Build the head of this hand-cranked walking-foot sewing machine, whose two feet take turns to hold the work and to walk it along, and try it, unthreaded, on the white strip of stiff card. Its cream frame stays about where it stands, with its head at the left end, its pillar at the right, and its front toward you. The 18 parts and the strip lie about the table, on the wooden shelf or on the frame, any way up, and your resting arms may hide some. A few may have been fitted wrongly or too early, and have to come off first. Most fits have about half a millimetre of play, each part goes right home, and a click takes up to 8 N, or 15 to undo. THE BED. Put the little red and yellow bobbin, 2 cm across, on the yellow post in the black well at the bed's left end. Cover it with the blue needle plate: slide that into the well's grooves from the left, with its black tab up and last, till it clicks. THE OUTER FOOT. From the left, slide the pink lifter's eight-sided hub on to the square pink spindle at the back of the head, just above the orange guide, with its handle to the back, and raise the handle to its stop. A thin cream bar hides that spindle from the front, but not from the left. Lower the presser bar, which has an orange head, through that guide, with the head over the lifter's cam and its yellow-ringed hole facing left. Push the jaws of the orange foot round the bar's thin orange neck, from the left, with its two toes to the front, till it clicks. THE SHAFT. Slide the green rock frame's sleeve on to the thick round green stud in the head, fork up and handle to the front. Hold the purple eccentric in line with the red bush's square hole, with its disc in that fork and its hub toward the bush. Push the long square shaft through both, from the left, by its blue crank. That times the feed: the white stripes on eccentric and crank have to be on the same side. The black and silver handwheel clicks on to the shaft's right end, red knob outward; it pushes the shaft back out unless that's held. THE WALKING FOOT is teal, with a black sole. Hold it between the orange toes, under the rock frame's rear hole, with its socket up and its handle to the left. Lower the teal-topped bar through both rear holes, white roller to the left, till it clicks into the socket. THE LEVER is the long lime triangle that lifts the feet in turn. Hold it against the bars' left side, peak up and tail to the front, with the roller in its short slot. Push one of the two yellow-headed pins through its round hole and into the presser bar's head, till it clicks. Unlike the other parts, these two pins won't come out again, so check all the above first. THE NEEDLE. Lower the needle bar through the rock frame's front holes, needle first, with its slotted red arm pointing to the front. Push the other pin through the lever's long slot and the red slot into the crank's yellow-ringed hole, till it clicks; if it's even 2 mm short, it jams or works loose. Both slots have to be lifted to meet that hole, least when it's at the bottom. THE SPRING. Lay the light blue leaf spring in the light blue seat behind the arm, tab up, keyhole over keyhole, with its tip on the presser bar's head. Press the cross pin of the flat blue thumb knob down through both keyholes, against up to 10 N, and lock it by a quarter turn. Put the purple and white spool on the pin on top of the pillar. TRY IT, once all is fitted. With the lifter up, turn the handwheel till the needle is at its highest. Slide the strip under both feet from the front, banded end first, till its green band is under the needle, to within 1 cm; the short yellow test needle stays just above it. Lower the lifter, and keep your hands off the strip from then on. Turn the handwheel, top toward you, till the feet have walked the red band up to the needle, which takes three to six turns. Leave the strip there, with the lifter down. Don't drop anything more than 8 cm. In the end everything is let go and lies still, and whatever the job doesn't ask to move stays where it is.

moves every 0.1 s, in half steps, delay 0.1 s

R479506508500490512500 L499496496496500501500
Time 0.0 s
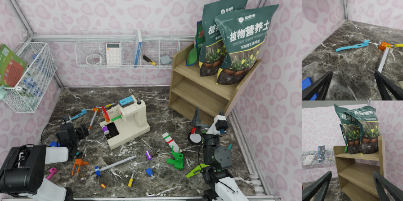C550 R561641357507462592599509496095 L395704376465552578591498542094

R458514516498478523500 L499494492494500499500
R437524524496470531500 L501486492492500499500
R431524523494466536500 L501476494494502499500
R426520518495466538500 L507454503496508499500
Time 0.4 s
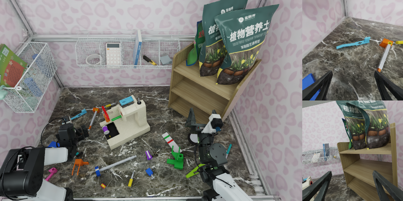C550 R554647361500467594598517506095 L395705374465555576591499542094

R426516516495468538500 L514438510498514498500
R448500507500478531500 L512446512498514498500
R450496505500480531500 L521460514498522498500
R444494506500478533500 L531476515496532499500
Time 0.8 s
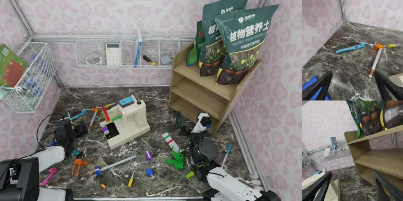C550 R541656364489476596593530518095 L397697375470555578593498538094

R448492505501480528500 L527482513496528499500
R442494507497478529500 L532474521500534500500
R435492502496478531500 L537472524502538500500
R442488503499480529500 L530474521502534500500
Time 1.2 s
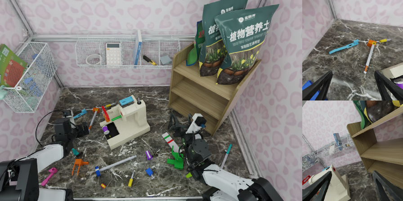C550 R532661365481481596587542526095 L402697376482559578597498524094

R437496501495480527500 L534476518502536500460
R433500500491480530500 L537478515502538500460
R437494499495480527500 L533480514502534500460
R434498496493480528500 L535480514504536499475
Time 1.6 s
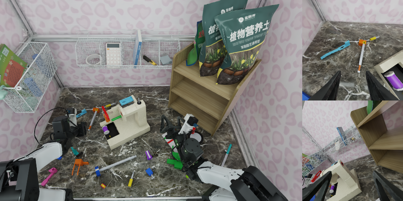C550 R521665364472486595579552531095 L407696378496560580600497508050

R432502494489480528500 L537480514504538499485
R433498492491482528500 L533482512504536497500
R431500490489482528500 L534480510504538497500
R429506489487482527500 L536478508504538497500
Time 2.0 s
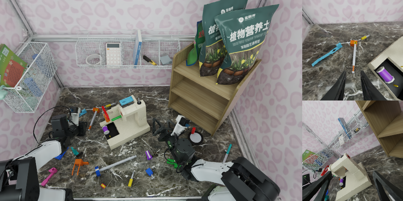C550 R511669363464490593571561534095 L412695378508560580600496494031

R433504488488484525500 L536478508506536497500
R430506484486484525500 L538476505508538497500
R427508481485484527500 L537476503508538497500
R432506482484484525500 L533474502508536497500
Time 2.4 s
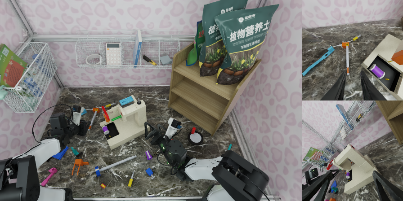C550 R499675359455496589562571534095 L417693378523559577597494476031

R429508479484484525500 L533470502509536494500
R428508475482484524500 L535470500511538494500
R427512471482484522500 L532472498509536494500
R427514469480484522500 L534468496511538492500
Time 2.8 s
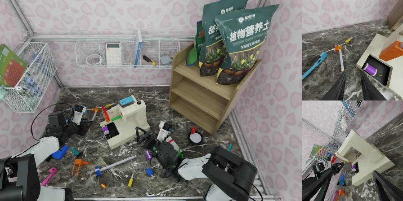C550 R487679354446501584552579532095 L422690377536556574592492461031

R429522466479486518500 L534464496513538492500
R431524466479486516500 L531466494513536492500
R432524462478486514500 L531464492515538491500
R432524460476486515500 L531462490516538489500
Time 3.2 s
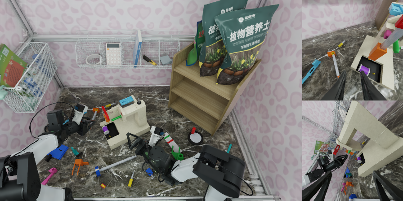C550 R476684347438505579543586527095 L426687376550552570584491447031

R438522463480488512500 L529462491516536489500
R442522462481488510500 L528458489516536489500
R449518465485490509500 L526456487518534489500
R453514468487492506500 L522458488516532489500
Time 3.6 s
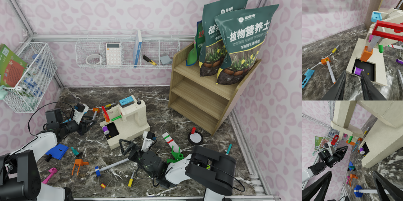C550 R467688340432510573536591522095 L430683374562545564575491434031

R465508478491496506500 L516466489512526490500
R480502491494498503500 L516466489514526489500
R490500500 L516464487514526489500
R492498501 L514464487514524489500
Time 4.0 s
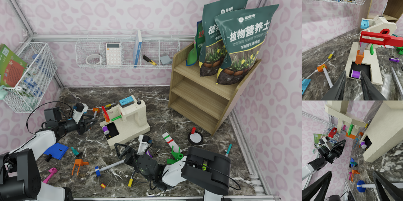C550 R462689336429512570534592519095 L432679372570539559566492426031

R492498501 L512464490514522489500
R492496501 L509472492510518490500
R492498501 L505472495511516492500
R496500501 L502470498513514492500
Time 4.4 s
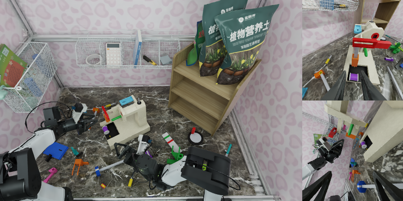C550 R462689337429511570533593518095 L434676371576534555560494420031

L502466498515514491500
L502468498513514492500
L500472500511512494500
L498476500509510494500
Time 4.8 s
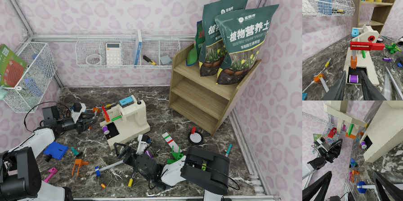C550 R462689337430512570534592518095 L434674370579530553556496417031

L500484498505506495500
L500486498503506495500
L500488498503504495500
L500488498503504495500
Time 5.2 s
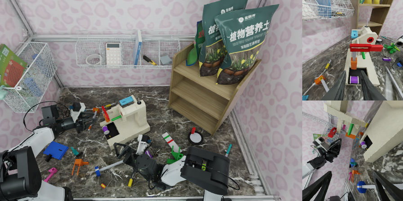C550 R462689337430512570534592518095 L434673370580529552555498417031

L498490500
L498492502
L500494502
hold
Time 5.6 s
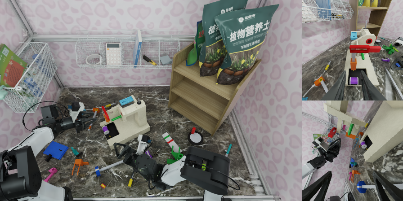C550 R462689337430512570534592518095 L434672370582527551554497416031

hold
hold
L515500516505498503500
L528500529507498503500
L526502530507496503500
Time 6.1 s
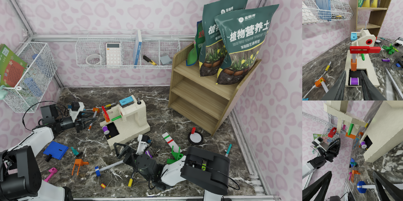C550 R462689337430512570534592518095 L434671371582526551553499415031

L529510527
L527514524498494502500
L530520519496494501500
L523522516494494501500
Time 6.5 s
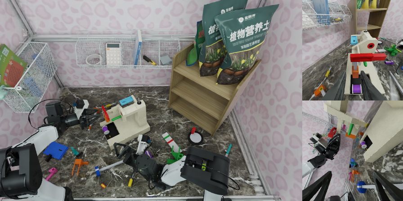C550 R462689337430512570534592518095 L439670374583524551552502414031

L518522511494494501500
L516522509494494501500
L518524507492494501500
L517526505492496501500
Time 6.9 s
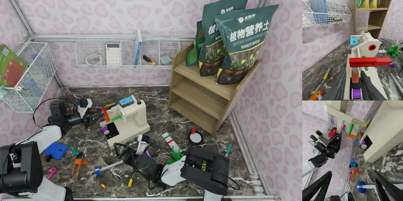C550 R462689337430512570534592518095 L442671376583524550552501414031

L515526505492496501500
L517528503492496501500
L516528501492496501500
L516528501492496503500
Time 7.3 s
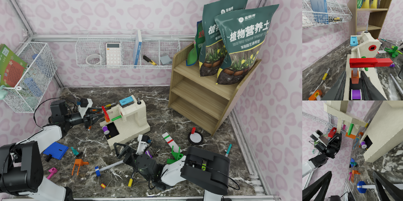C550 R461689337430512570534592518095 L442671376583524550552500414031

L516528501492496503500
L516528501492496503469
L516528501492498503469
L513524504493496505489
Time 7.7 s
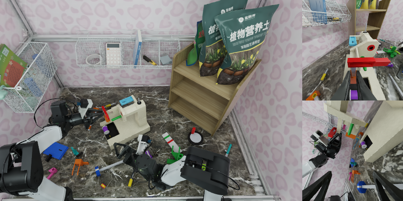C550 R461689337430512570534592518095 L443672375584524549551499414006

L513522504495496505500
L513520504495496505500
L513520504495496505500
L513520504495496505500
L513520504495496505500
L513520504495496505500
L511520504495496505500
L513520504495496505500
L513520504495496505500
L511520504495496505500
L513520504495496505500
L497520486491498504530
L485518472488500502530
L477518464486502503519
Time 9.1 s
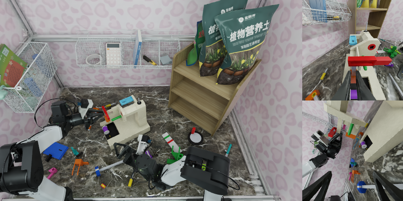C550 R461689337430512570534592518095 L443672375584524549551498414010

L485510462490504500500
L481496473496502501500
L484488481502500502500
L481484485
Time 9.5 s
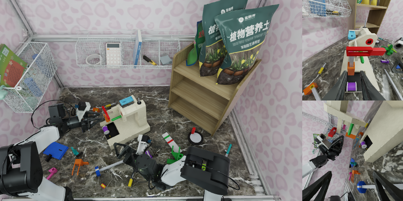C550 R461689337430512570534592518095 L439675372584527547551493414029

L482482489507498503500
L484482491507500503500
L486482490507500503500
L486482492
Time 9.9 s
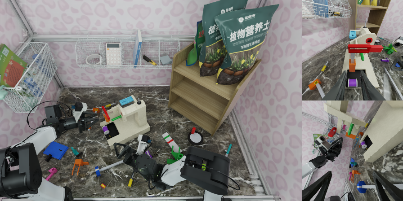C550 R461689337430512570534592518095 L436674371583527549552495415029

L486482492504498501500
L492484491
L499488492
L501490492
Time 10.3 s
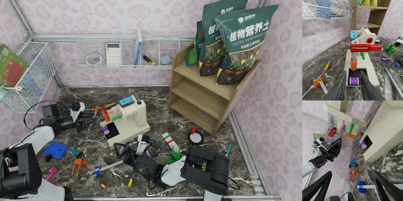C550 R461689337430512570534592518095 L434673371582527550553496415029

L501492492
L501492494
L501492494
L501492494
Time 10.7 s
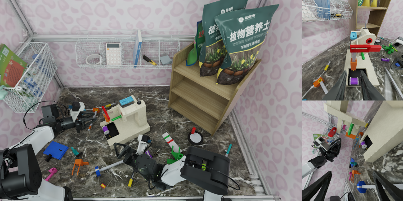C550 R461689337430512570534592518095 L434672371582527550553497415029

L501496496
hold
L500504498
L500504498
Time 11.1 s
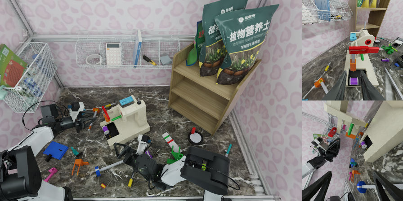C550 R461689337430512570534592518095 L434671370582526550553498415029

L500504498
hold
hold
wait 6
L508506511503496504517
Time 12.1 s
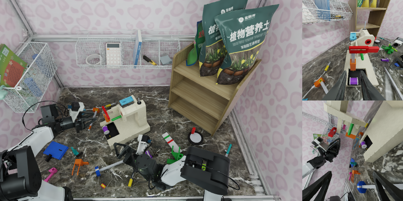C550 R461689337430512570534592518095 L434671370582527550553498415029

L514506522505492505517
L523508526505492505509
L529506527505492503500
L530504529505494503500
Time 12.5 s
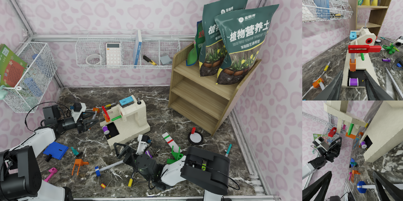C550 R461689337430512570534592518095 L436673371582527551553498415045

L526506532502494502500
L518504529502494502500
L515510528500494502500
L515512526498494502500
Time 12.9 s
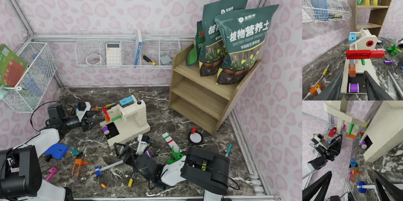C550 R461689337430512570534592518095 L440673372582526552553500415045

L519514525498494502500
L514512522498494502500
L514512520
L513514518498496500500
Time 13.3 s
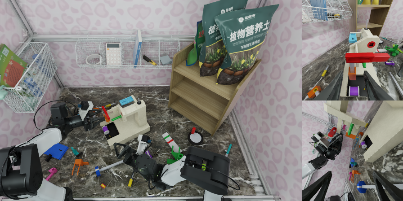C550 R461689337430512570534592518095 L442674374581526552553500416045

L517518517
L515518516496498501500
L511514514
L507510515
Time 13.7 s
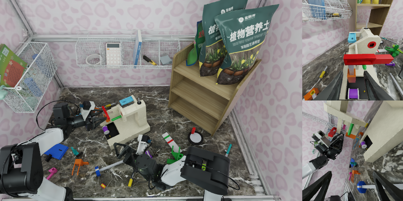C550 R461689337430512570534592518095 L444675374582526551553499415045

L505508515
L505508515
L504504511
L502498510
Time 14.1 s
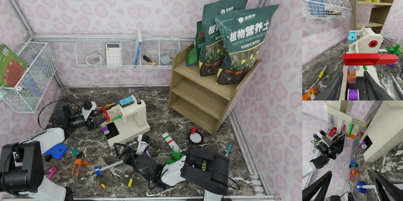C550 R461689337430512570534592518095 L445676375582527551553498415045

L499496506
L499496504
L500496502
hold
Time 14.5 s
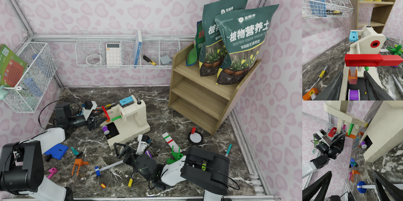C550 R461689337430512570534592518095 L445676376581528552555499416045

hold
hold
hold
hold
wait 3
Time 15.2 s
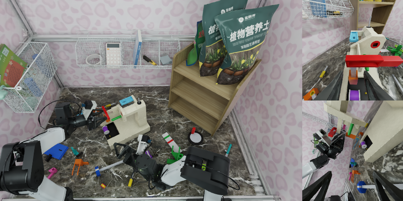C550 R461689337430512570534592518095 L445676376581528552555499416045

L500500500
L502498502
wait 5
L498504500
L498506500
L498506500
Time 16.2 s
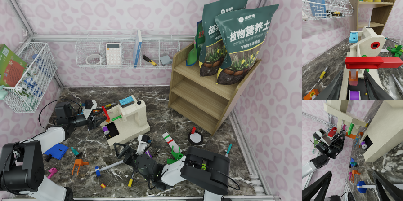C550 R461689337430512570534592518095 L445676376581527552554499416045

L498504498
hold
hold
L498500498500498500460
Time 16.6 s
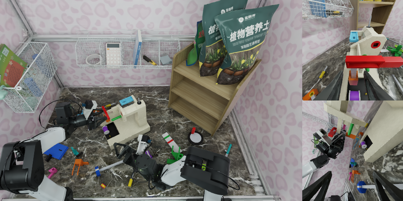C550 R461689337430512570534592518095 L445676376581528552554499416045

L498500498500498500460
L498500498500498500475
L498500498500498500480
L498500498500498500480
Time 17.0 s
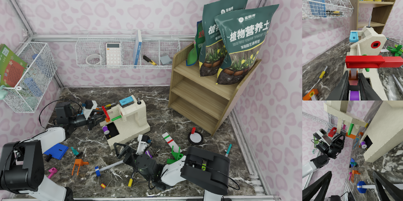C550 R461689337430512570534592518095 L445676376581528552554499416021

L498500498500498500480
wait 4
L498500498500498500514
L498500498500498500507
L498502498500498500505
hold
L499500496498500500500
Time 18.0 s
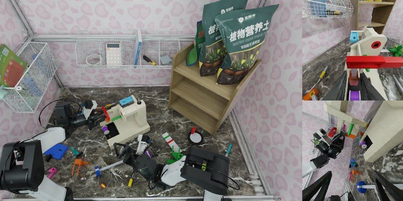C550 R461689337430512570534592518095 L445676377581528552555499416028

L499498494
L499496494
L499494494
L501492494
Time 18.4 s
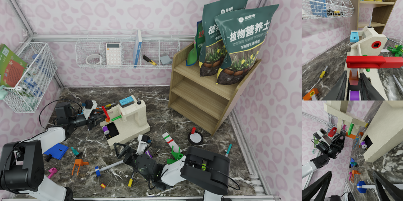C550 R461689337430512570534592518095 L445676377581528552555498416027

L501492496
L499492496
L499492496
L499492496
